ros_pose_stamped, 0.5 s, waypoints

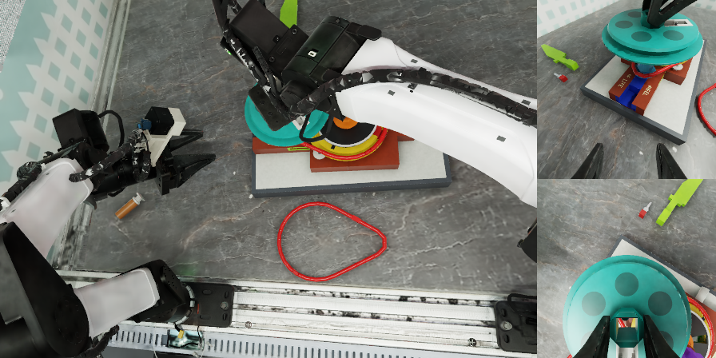R 312 110 167, 40 30 -87, 59 -81 0, 30. L 255 259 110, 47 -75 -46, -85 -53 -1, 43. Camera -1 3 712, 31 21 -93, 7 -98 -20
right_pose: {position: {x: 0.3116, y: 0.1097, z: 0.1668}, orientation: {x: -0.918, y: -0.300, z: -0.246, w: 0.083}}
right_gripper: {position: 0.0297}
left_pose: {position: {x: 0.2546, y: 0.2592, z: 0.1097}, orientation: {x: 0.746, y: -0.418, z: 0.456, w: 0.248}}
left_gripper: {position: 0.0435}

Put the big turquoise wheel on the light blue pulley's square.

right_pose: {position: {x: 0.3108, y: 0.1081, z: 0.1692}, orientation: {x: -0.919, y: -0.297, z: -0.244, w: 0.083}}
right_gripper: {position: 0.0000}
left_pose: {position: {x: 0.2547, y: 0.2593, z: 0.1097}, orientation: {x: 0.746, y: -0.418, z: 0.456, w: 0.248}}
left_gripper: {position: 0.0429}
